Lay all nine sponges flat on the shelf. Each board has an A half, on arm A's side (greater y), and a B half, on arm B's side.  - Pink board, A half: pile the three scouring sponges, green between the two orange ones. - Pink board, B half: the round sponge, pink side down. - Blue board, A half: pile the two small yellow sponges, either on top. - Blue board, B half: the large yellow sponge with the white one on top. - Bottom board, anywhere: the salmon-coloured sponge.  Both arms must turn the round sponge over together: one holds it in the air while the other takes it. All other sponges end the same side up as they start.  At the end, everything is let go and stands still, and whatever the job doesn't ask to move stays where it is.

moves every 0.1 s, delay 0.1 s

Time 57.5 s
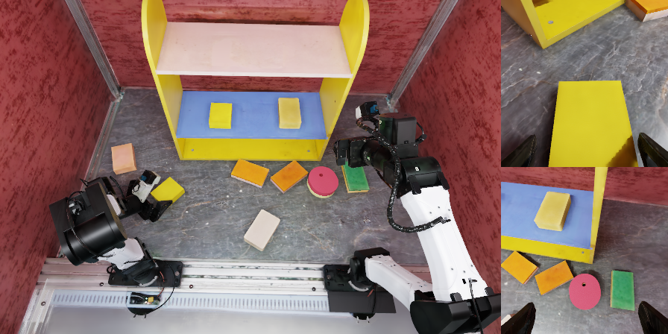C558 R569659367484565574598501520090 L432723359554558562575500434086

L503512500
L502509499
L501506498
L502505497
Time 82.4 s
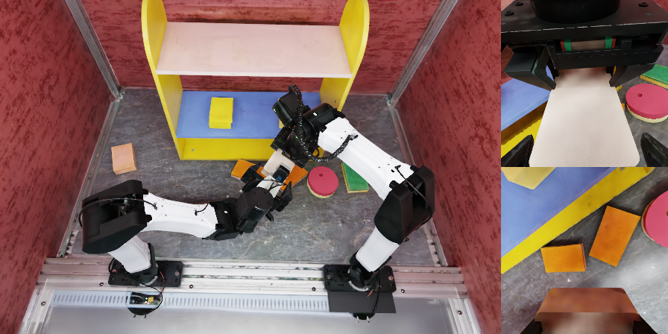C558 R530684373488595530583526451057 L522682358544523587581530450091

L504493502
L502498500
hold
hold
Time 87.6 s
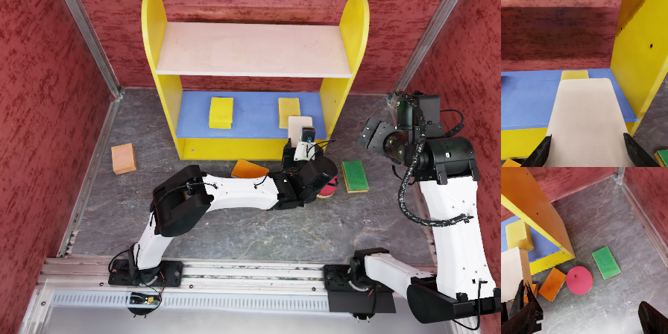C558 R584644359511571569593516468090 L539673379505518598600499495057

R522473497517493488500 L493507503499496503490
R517475499516493488500 L495506503499497503490
R515476500514494489500 L495506503499497503490
R511477501513494490500 L496505503500497503490
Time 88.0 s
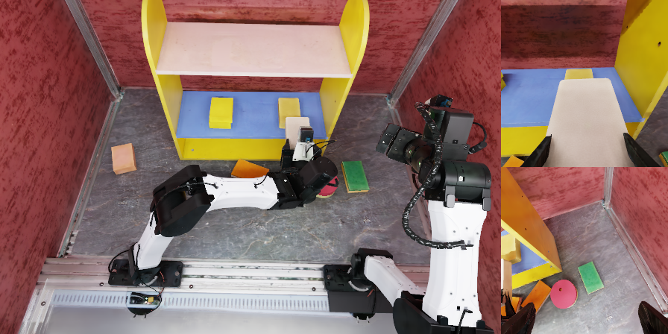C558 R593640356519561577595510469090 L538674379503519598600499497057

R505480503511494492500 L498504502500498502490
R504482503511494493500 L499502501
R503483502510495494500
R505483502510496494500
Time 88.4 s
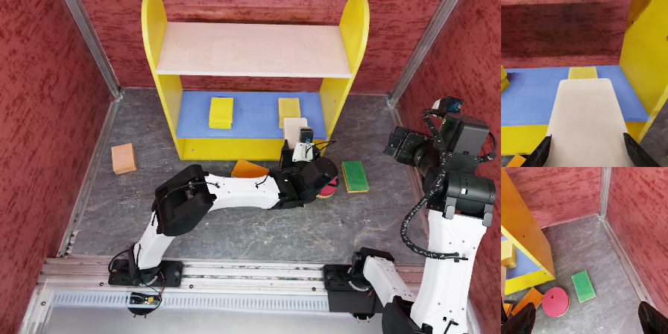C558 R597636354521554581596505472090 L537676380501519598600502499057

R503483502510496494500
R504483502510496494500
R504482501510497494500
R503482502510497495500
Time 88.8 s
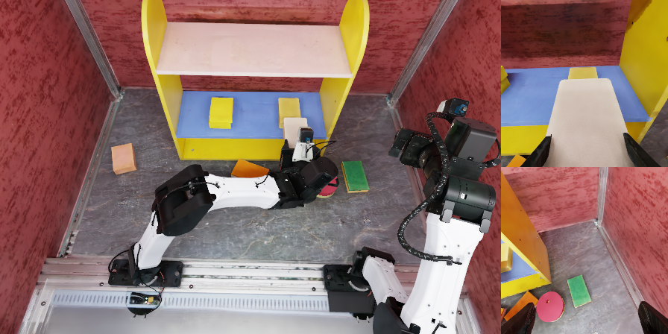C558 R599635353523551583596503472090 L537675380500519598600502499057

R499484502509496495500
R498486503508496496500
R497487503507497497500
R498487503506497497500
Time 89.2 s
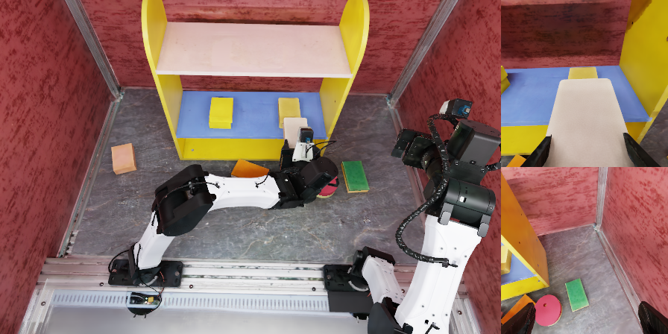C558 R600634353523548585596502473090 L537675380500519598600502499057

R498488503506498497500
R499489502505498498500
R499492501504499499500
R500496501
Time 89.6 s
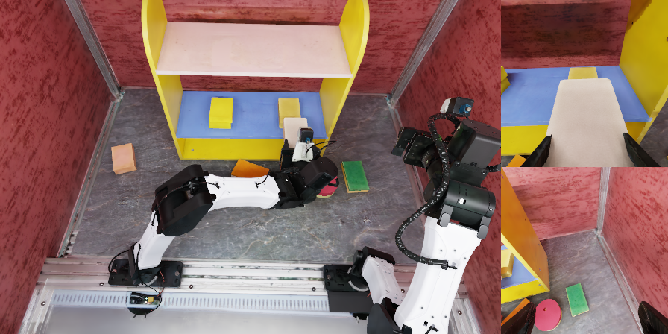C558 R600632354523544587597501474090 L537675380500519598600502499057

hold
hold
hold
hold
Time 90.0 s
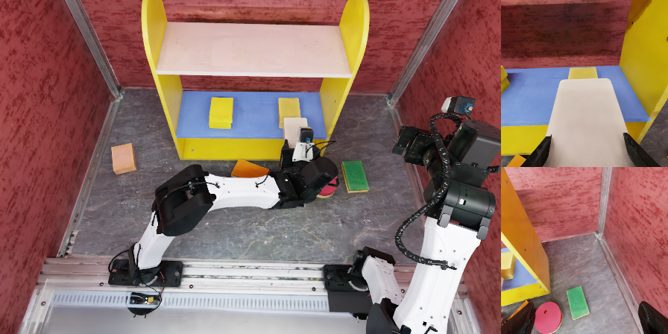C558 R600631354522543588597501475090 L537675380500519598600502499057

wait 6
L499500515
L499500530
L500500542
L502504546499502502490
L506507541498504503490
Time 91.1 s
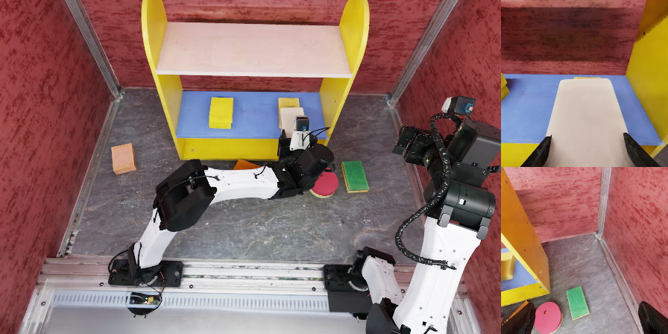C558 R600631354522543588597501475090 L535673390497518598600499503057

L509508539498506503490
L510507539499506503490
L509506533499506503490
L508506529499505503490
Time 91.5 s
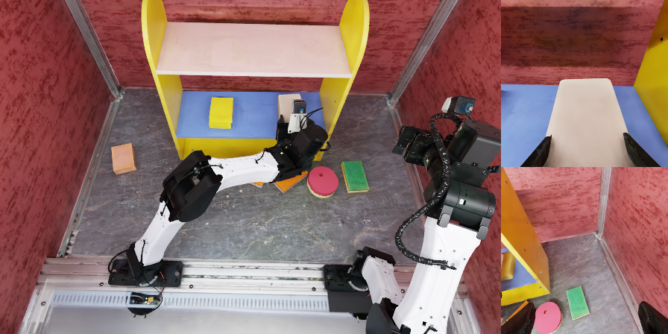C558 R600631354522543588597501475090 L534674404497518598600499503057

L509506524499505503490
L510505517499505502490
L509509512498505503490
L507511508498504503490
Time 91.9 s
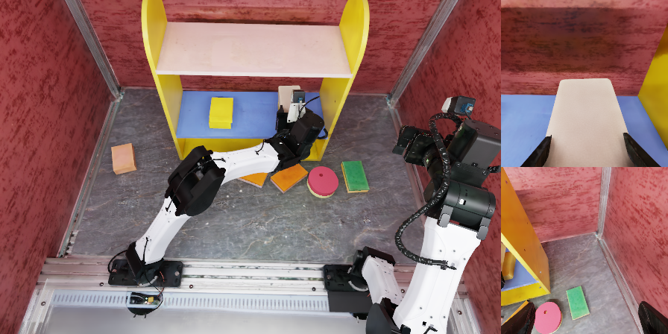C558 R600631354522543588597501475090 L535674412498518598600499502057

L507515505498504503490
L507518503498504503490
L506517501498503503490
L506517500499503502490
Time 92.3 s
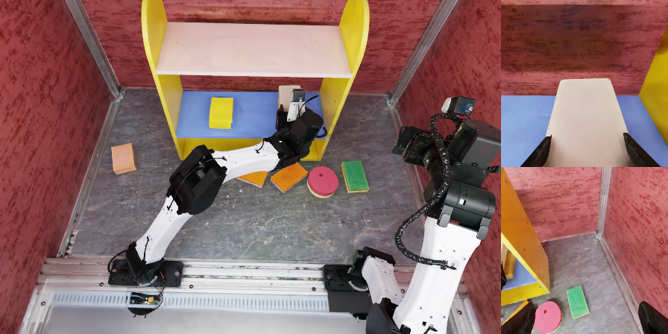C558 R600631354522543588597501475090 L535675414499519598600499501057

L505518500499503502490
L505519500499503502490
L504523500498503503490
L504526499498503504490
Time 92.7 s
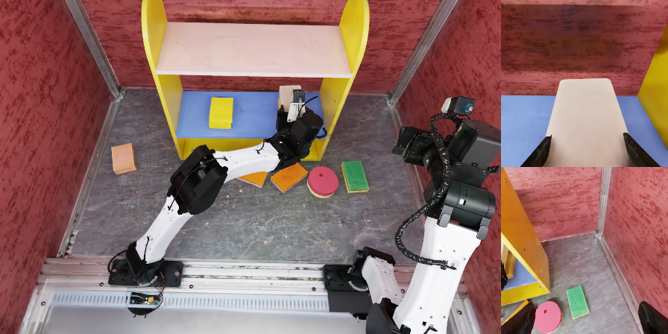C558 R600631354522543588597501475090 L536676414499518598600498501057

L504525499498503504490
L503521499498503504490
L503518499498503503490
L503516499498503503490
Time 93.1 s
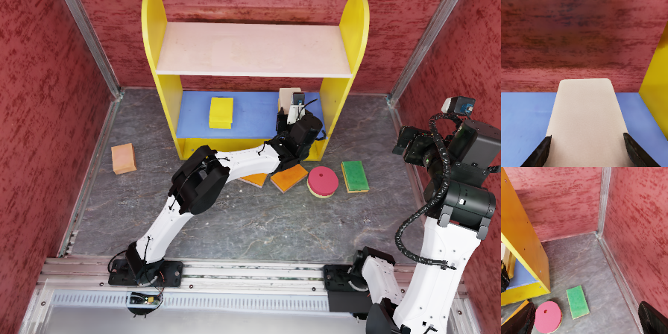C558 R600631354522543588597501475090 L536678414499518598600498501057

L503516499498502503490
L503516499498502504490
L503514499498502503490
L502511499498502503490
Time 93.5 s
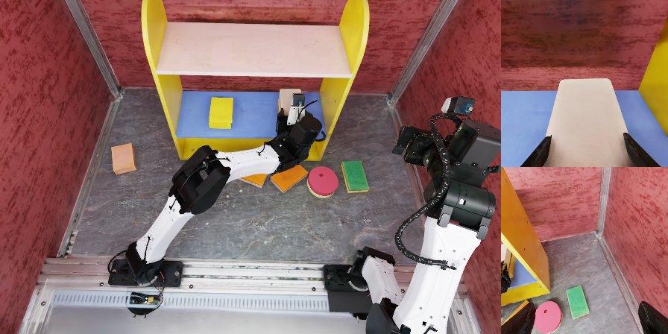C558 R600631354522543588597501475090 L536679414500518598600499500057

L501505499
hold
hold
hold
